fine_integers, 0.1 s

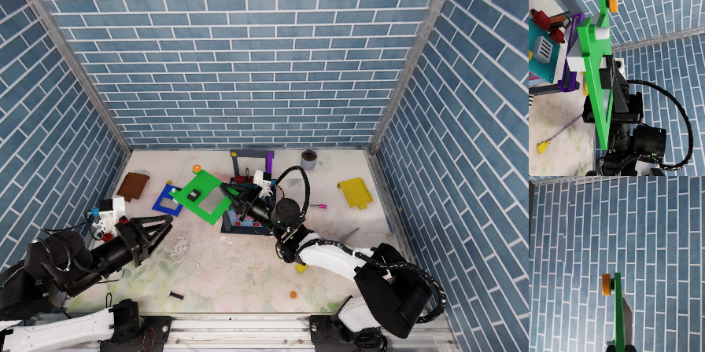R 283 27 326, 49 84 25, 4 27 -96, 6. L 147 137 380, 72 -66 -23, 0 -33 94, 32. Camera -120 -86 875, 63 1 -78, 0 -100 -2
28309,2709,32606,-12583,4082,-3608,585,14726,13660,37993,17951,5349,7563,3182

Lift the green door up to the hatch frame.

27271,1962,33626,-12051,4372,-3088,0,14746,13669,38009,17949,5339,7585,3206
